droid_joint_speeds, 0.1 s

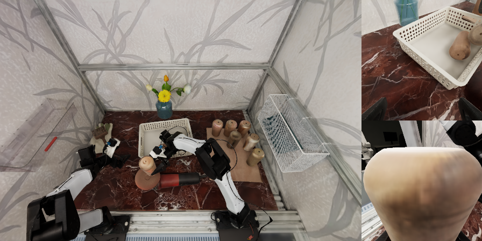R joints 41 130 95 -51 -84 -85, 212 105 157, -65 75 -9, 76 65 -1, 59. L joints 16 75 30 1 45 33, 328 273 126, 69 -55 -48, -62 -78 1, 95. Camera -91 -45 878, 64 -1 -76, -4 -100 -1

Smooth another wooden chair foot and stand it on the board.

[0.01, -0.01, -0.09, 0.19, 0.00, 0.10, 0.80, 0.00, 0.00, 0.00, 0.01, 0.00, 0.00, 0.00]
